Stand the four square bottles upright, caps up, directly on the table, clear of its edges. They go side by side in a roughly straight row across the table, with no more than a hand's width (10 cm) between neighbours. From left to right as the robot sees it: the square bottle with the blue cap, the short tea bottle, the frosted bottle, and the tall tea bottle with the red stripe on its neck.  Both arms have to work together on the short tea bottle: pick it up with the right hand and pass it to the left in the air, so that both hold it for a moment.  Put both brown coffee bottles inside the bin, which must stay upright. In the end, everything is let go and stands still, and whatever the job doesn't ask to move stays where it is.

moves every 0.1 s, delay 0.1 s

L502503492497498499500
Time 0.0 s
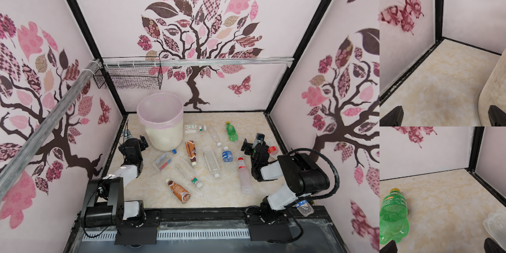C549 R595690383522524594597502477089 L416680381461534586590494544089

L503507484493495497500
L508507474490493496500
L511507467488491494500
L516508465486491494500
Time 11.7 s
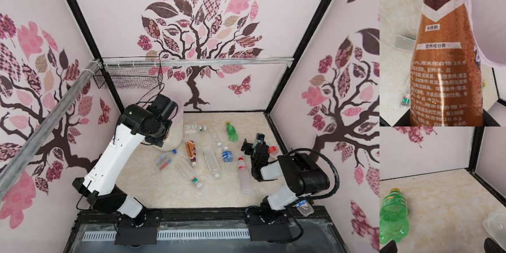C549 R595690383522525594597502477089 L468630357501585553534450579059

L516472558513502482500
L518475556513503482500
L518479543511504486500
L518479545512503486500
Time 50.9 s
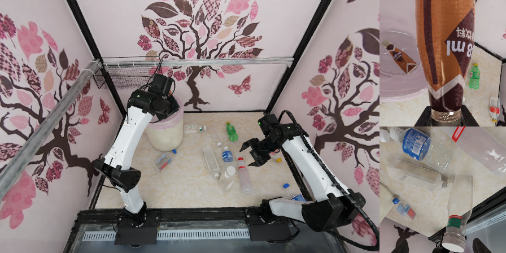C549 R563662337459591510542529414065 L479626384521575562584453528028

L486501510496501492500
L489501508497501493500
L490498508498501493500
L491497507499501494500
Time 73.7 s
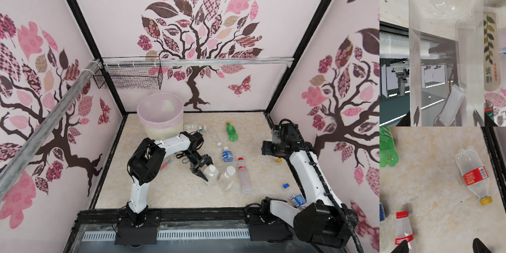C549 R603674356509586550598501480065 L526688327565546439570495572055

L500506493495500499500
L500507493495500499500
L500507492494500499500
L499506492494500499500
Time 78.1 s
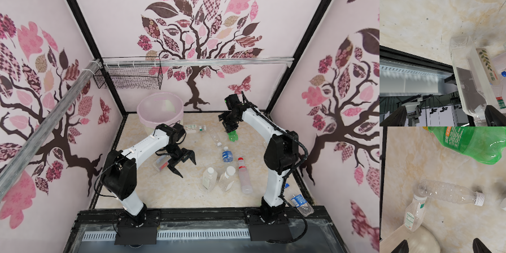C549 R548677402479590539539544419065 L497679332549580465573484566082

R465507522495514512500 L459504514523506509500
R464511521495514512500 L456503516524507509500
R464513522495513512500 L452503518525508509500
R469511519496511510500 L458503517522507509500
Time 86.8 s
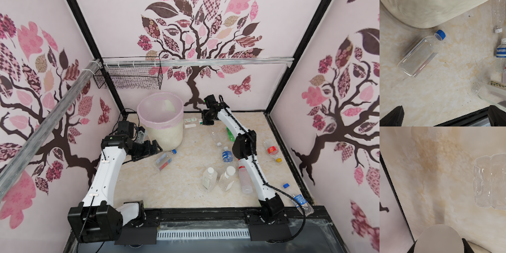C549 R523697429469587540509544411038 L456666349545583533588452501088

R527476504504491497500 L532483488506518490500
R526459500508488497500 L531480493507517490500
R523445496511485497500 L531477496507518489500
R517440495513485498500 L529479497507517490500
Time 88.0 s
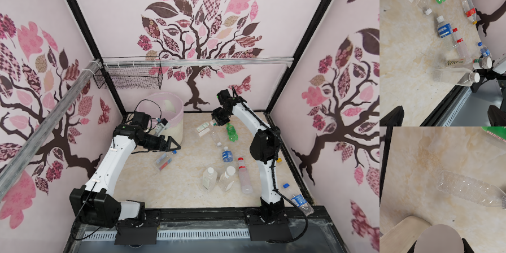C549 R539678411472590534551544426038 L482652348576564512562434458088

R501461491515485500500 L530481505508516489500
R499458489516484501500 L532481506508517488500
R498458486517482500500 L533481506508519487500
R498466488515484500500 L530482506508517488500
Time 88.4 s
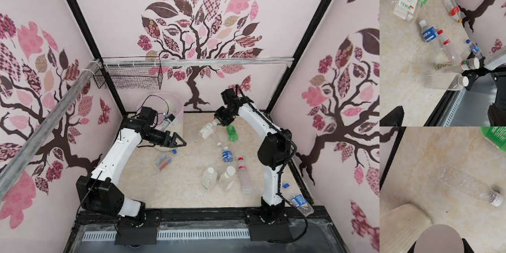C549 R542670403470588537565547440038 L492647351583556502548431446088

R495462485517483501500 L531483507508517487500
R493460483518482501500 L532483507508518486500
R492465486515484501500 L528483506508516487500
R490461485517483501500 L527486506507515488500
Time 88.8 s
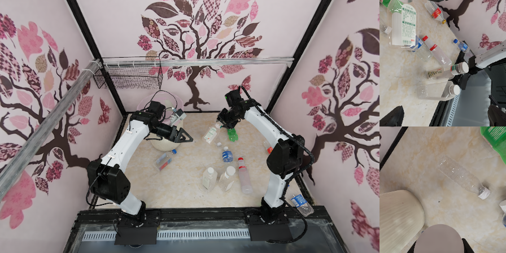C549 R542664394468586539574549453038 L500644355587549493534430437088

R490461482518482501500 L525487505506514488500
R491469485515485501500 L522487503505512489500
R489465484516483501500 L520490503504512490500
R487462482518482501500 L518492502503511490500
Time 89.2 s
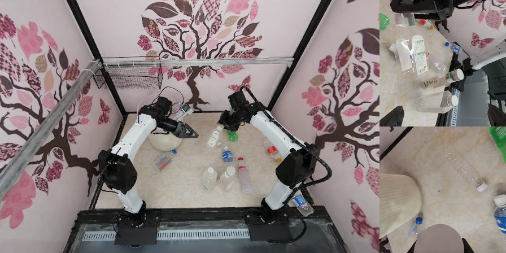C549 R542656385464583543582550472038 L507642359589542485521431430088

R488470486515485501500 L515492501503509492500
R485466484516484502500 L514494500502508492500
R484465485517484502500 L513494499502508493500
R485471489515487502500 L511494499502507494500
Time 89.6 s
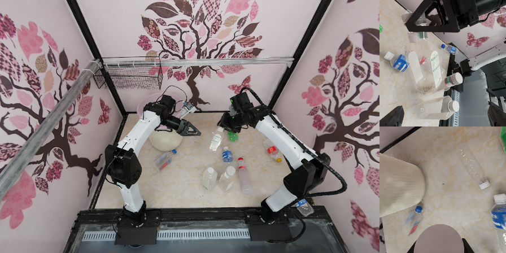C549 R540651377461580545586549487038 L510641361590539481514432428088

R483470491515487503500 L508496497501506495500
R483471495514489503500 L505497494500504496500
R483473497513490504500 L504496493500504496500
R483474499513492504500 L504495493500503496500
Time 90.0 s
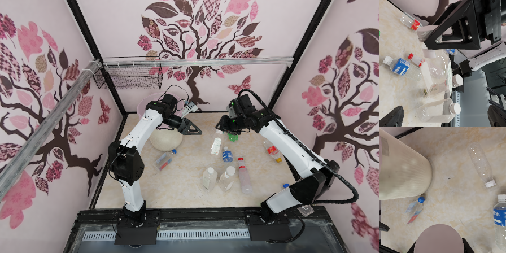C549 R536647370456578545588548504038 L512641363590538480511433426088

R484475501512493505500 L504496493500503496500
R485476504511494505500 L503497494499503497500
R486477506511495505500 L502498496
R487477507511496505500 L501499498
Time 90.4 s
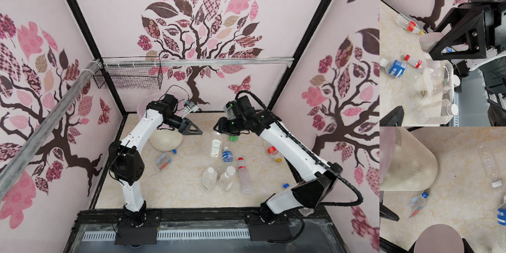C549 R533645367454576545588547510038 L512640361591535477508433426088

R486476506511496506500
R487475506510497506500
R488476506510497506500
R490477508509498506500
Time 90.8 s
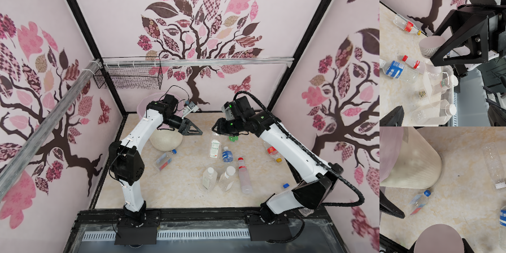C549 R531644366452575545587547515038 L513640361591534477506433426088

R491478510509499506500
R492478511509499506500
R492478511509499506500
R492478511509499506500
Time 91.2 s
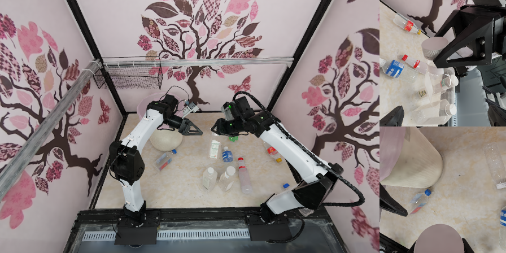C549 R531644365452575545587546516038 L513640361591534476507432427088

R492478511509499507500
R493479510508500506500
R494482507506500505500
R496486505504500504500
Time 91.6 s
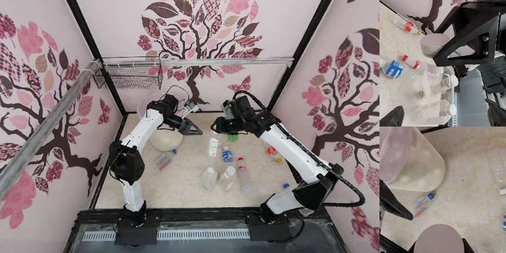C549 R529642367450572548586548518038 L513640361591534476506432427088

R498490503502500503500
R499495501
hold
hold
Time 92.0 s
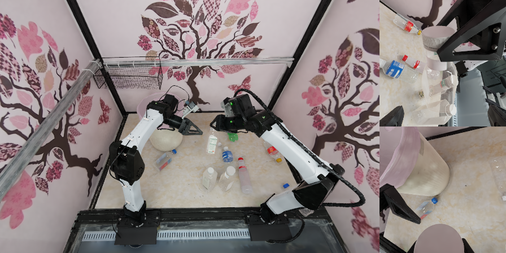C549 R529639368448569551585549520038 L513640361591534476506432427088

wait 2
L505504501501499500500
L511508503
L520512501
L524513499
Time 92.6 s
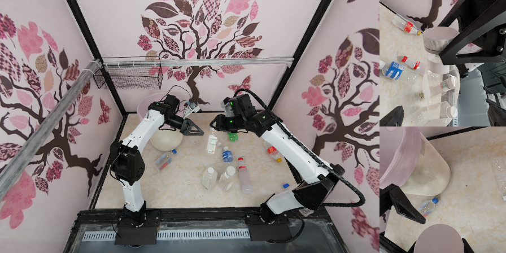C549 R528638368448569550585549520038 L515641361591534476506432427088

L517509501502497501500
L515504501504496501500
L513499501505496500500
L511498500505496500500
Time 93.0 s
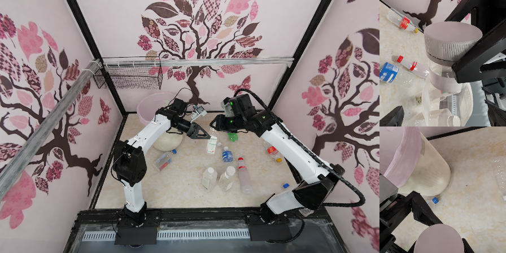C549 R528638368448569550584550520038 L522646359590534474505430429088

L511498499504497500500
L509498499504497500500
L507497500504497500500
L505497500504497500500
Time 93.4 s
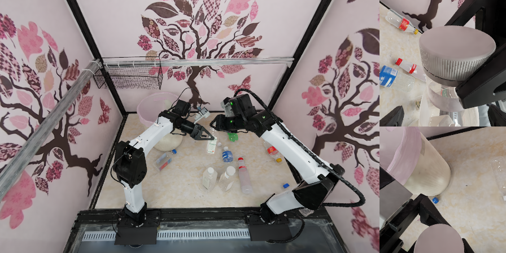C549 R528638368448569550584550520038 L526647358590534474505430428088

L504497500504497500500
L504498499504497500500
L505499498504497500500
L503497499504497500500
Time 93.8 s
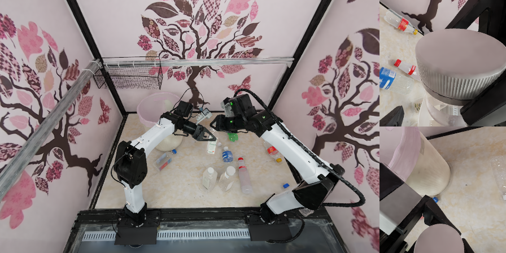C549 R528639368448569550585549520038 L529648358590533473505430429088

L500494500505497500500
L498493501505497500500
L497493501505497500495
L497493501505497500495
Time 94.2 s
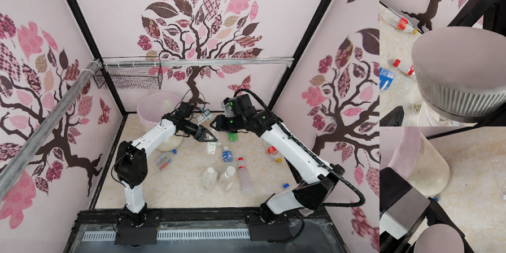C549 R529639368448569550585549520038 L530649357590534473505430429088

L497492501505497500490
L497493501504498500490
L498497501502498500490
L499501502500499500490
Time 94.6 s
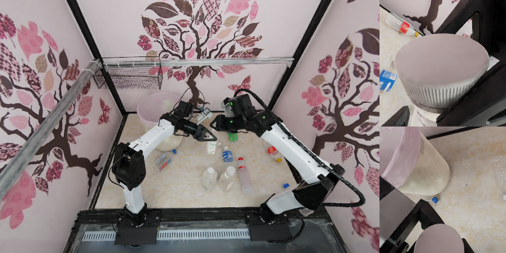C549 R529639368448569550585549520038 L529647357591534476506433426074

L500504501499499500490
L500502501500500500490
L500501500500500500490
L500499500500500500490
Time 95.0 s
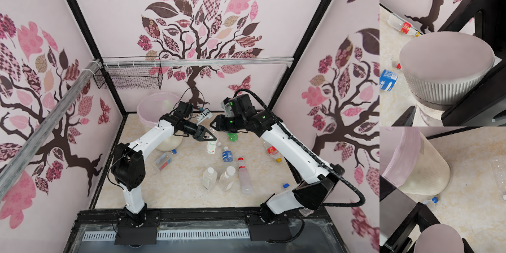C549 R529639368448569550585549520038 L529648358591535477507433426059

L500499500500501500490
L500499500500501500490
L500499500500501500490
L501499499500501500495
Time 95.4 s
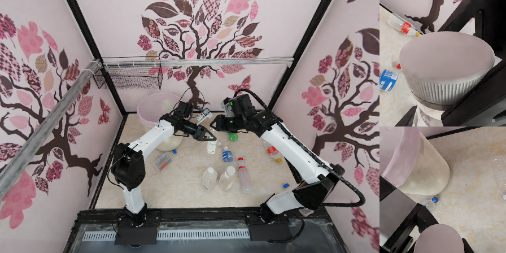C549 R529639368448569550585549520038 L529647357591535477507433426056

L501499500500501500495
L501499500500500499495
L501500501500500499505
L501500501
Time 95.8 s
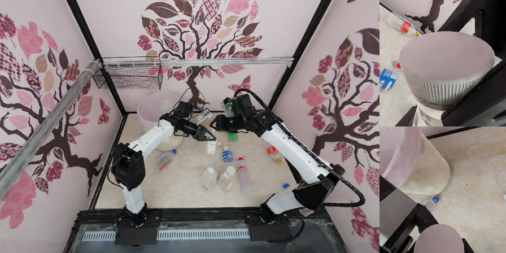C549 R528638368448569550584550520038 L529647357591535477507433426056

hold
R500501501501500499530
R500501501501500499530
R500501501500500500518
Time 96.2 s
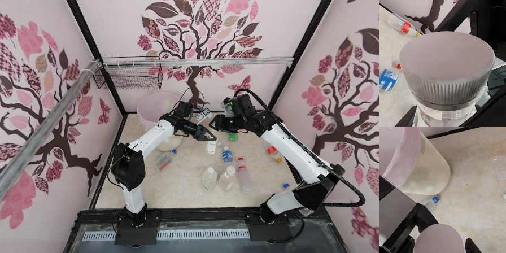C549 R528638368448569550584550520059 L529647358591535477507433426056

hold
L499502498
L499502498
R507494492500499499500 L499503498
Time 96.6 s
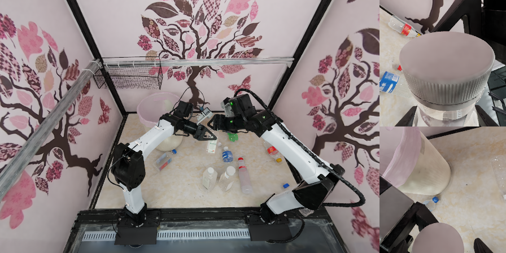C549 R528638368448569550584550520068 L529647358591534478507434425056

R514487484499499499500 L500502498
R521476477 L500501498
R527467473
R523472476
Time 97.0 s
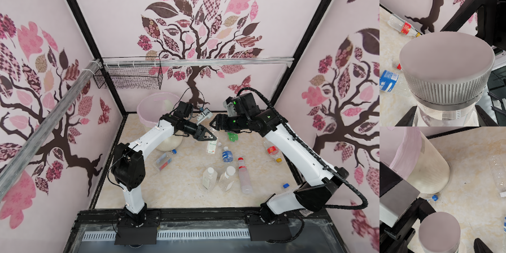C549 R532632364448568551584550520068 L529647358591534477507433426056

R531487480499500496500 L492502497505501499500
R538502484498501493500 L484503494510501498500
R533508489497502493500 L484501493511501497500
R532516494498503493500 L475496491517500494500
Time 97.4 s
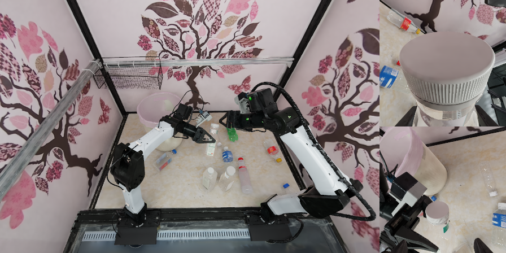C549 R543625361451567556586547519068 L526652356591535477507433426056

R531525500497504492500 L469494488522500492500
R528527503496504492500 L472495488521501493500
R523525507497503493500 L473498488523501492500
R517524507498502493500 L473503487524502491500
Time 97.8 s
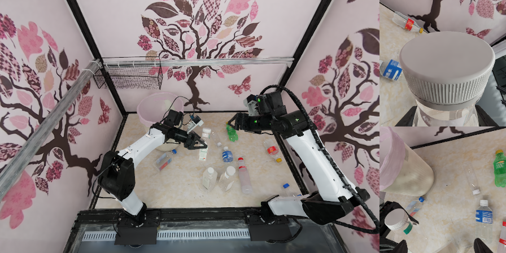C549 R551630362457570557589543514068 L518653352592534482505442418056

R514522507499502494500 L473508487521502492500
R511519509500502495500 L475509487523502491500
R509516510501503496500 L478511485525503490500
R508514510501503496500 L480513484523503491500
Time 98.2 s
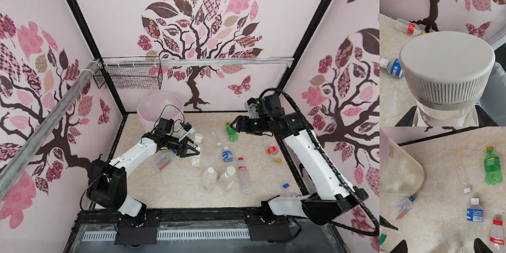C549 R554636363461573556591539512068 L509659346594530486502455411056

R507513509500502496500 L484515484523503491500
R506512508500502497500 L487517484524504491500
R506514508500502497500 L489519483523504491500
R504514506499502497500 L492521484523504492500
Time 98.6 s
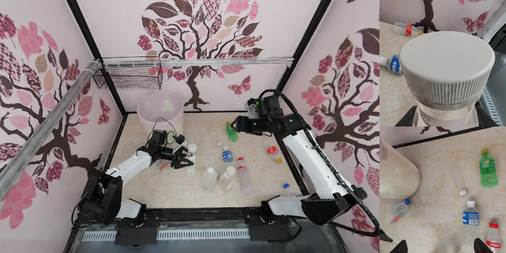C549 R556638365464574557592537510068 L503668339596525488497469405056

R504510504 L494522484523504492500
R503506503 L496517488521503493500
R502507502 L500518488520503494500
R502507502 L503519489521504494500
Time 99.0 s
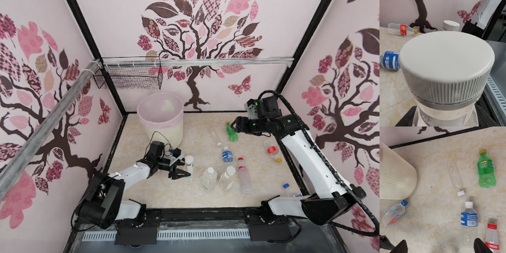C549 R556639366465574558593536510068 L500678332597522488492482402056

R502507502 L508523487519505495500
R502506501 L512525488517505495500
R501505501 L511513496515503496500
R501503501 L507510504512500497500
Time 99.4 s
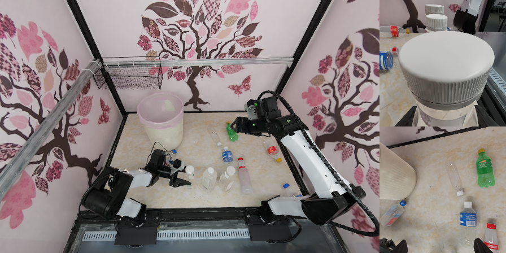C549 R557640366466574558593535509068 L502688325597519484485492401056

R501502501 L504509510510498497500
L503514508506498499500
L502516506504498500500
L502511506505498500500
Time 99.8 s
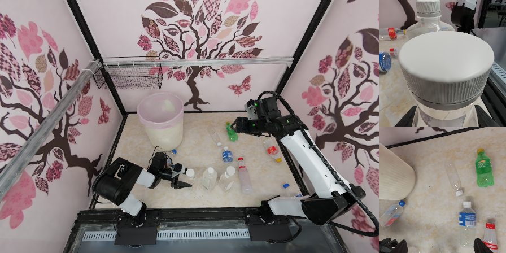C549 R557641367467575558593535509068 L503692325597518483483498401056

L502511506504498500500
L502510505503498500500
L502510505503498501500
L501509504502498501500
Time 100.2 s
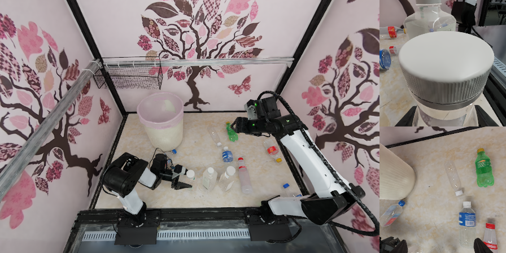C549 R557641367467575557593535509068 L503695325597518483483500401056

L501510504502497501500
L501511504501497501500
L501509504501497501500
L502504505501497501500
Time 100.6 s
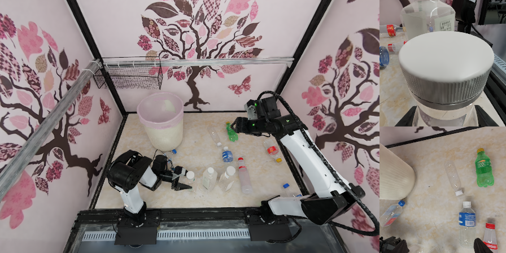C549 R557641367467575557593535509068 L503698325597517483483500401056

L501504505501497502500
L501504505500497502500
L501504505500497502500
L501504505500497502500
L501504505500497502500
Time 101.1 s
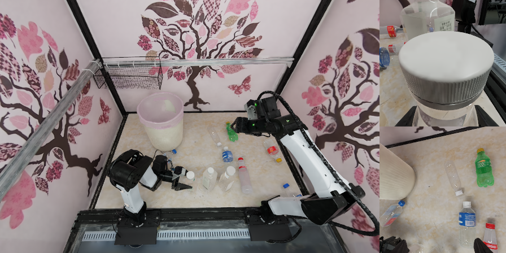C549 R557641367467575557593535509068 L503698325597517484483501401056

L501504505
L500503504
L500503503
L500503503
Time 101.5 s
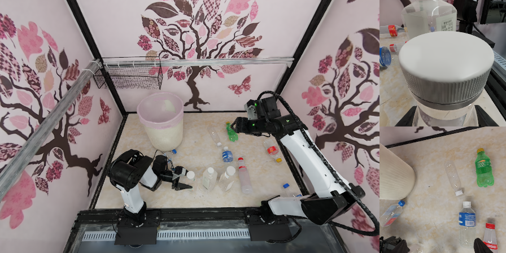C549 R557641367467575557593535509068 L503698325597518485484501401056

L500503503
L500503502
L500503502
L500502501
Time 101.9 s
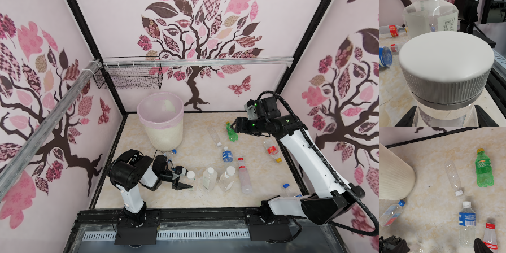C549 R557641367467575557593535509068 L503698326597518485485502401056

L499502500
L499502499
L499502499
R491506502497504502495 L500502499499500501528
R482511503495509504495 L499502499499500501528
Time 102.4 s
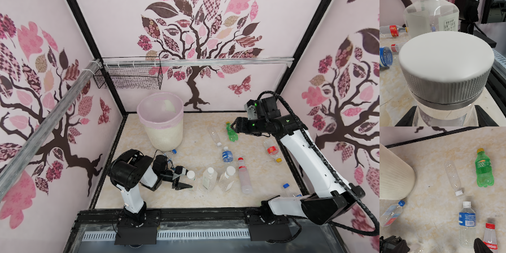C549 R557641367467575557593535508067 L503698326597518486485502401062

R471517504492511506490 L497500498499501500516
R463519502491512508490 L495494496502504498500
R464517503492513509490 L494491494503505497500
R463517503492514509493 L491487496505505495500
